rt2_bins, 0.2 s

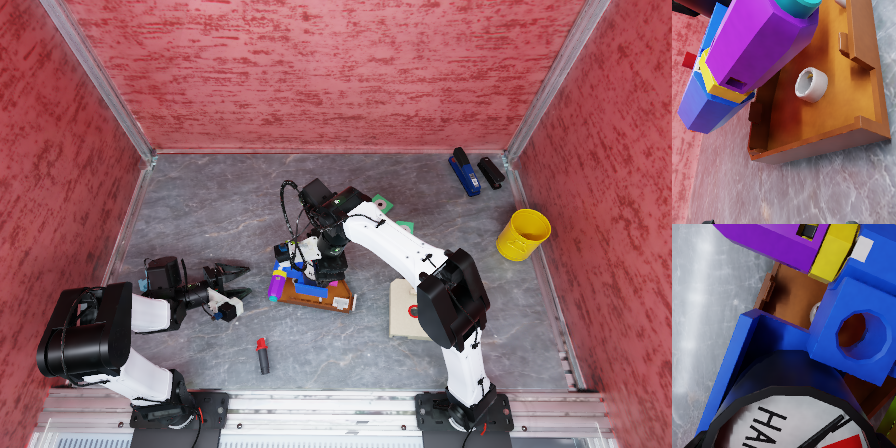R 286 9 126, -9 30 -95, 97 22 -3, 68. L 281 191 62, 43 -84 -32, -56 2 -83, 58. Camera -83 -38 924, 52 1 -85, 1 -100 -1

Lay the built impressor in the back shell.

0 128 128 123 128 128 128 184 128 128 128 128 128 128 100
